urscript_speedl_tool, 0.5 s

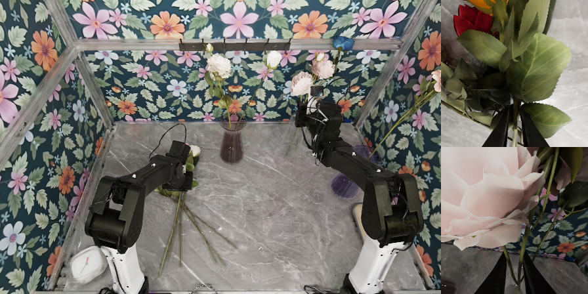R 289 613 702, -12 10 99, 99 -3 13, 24. L -150 850 508, 2 95 30, 100 -1 -5, 19. Camera 886, 0 77 63, 100 0 0

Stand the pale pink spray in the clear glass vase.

speedl(in_tool([-0.030, 0.002, 0.011, 0.00, -0.04, 0.00]), a=5) # right
rq_move(211) # right
speedl(in_tool([-0.001, 0.000, 0.003, 0.00, -0.01, 0.01]), a=5) # left
rq_move(205) # left
